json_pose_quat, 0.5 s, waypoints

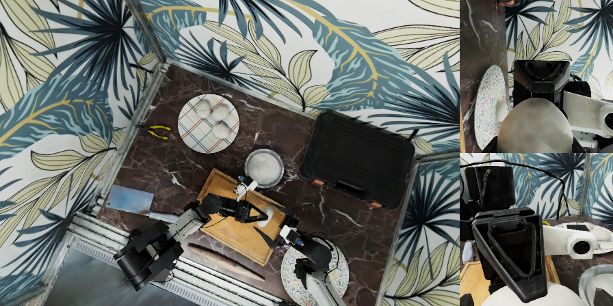R 293 -5 152, 18 98 -1, 98 -18 0, 89. L 292 3 147, 17 -99 -1, 2 -1 100, 52. Camera 331 141 909, 14 6 -99, 42 -91 0
{"right": {"position": [0.293, -0.005, 0.152], "rotation": [0.451, -0.544, -0.456, -0.541], "gripper": 0.089}, "left": {"position": [0.292, 0.003, 0.147], "rotation": [0.700, 0.709, 0.065, 0.055], "gripper": 0.052}}

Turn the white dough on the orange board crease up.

{"right": {"position": [0.278, -0.060, 0.146], "rotation": [0.406, -0.631, -0.439, -0.494], "gripper": 0.091}, "left": {"position": [0.287, 0.020, 0.148], "rotation": [0.627, 0.774, 0.029, 0.077], "gripper": 0.041}}
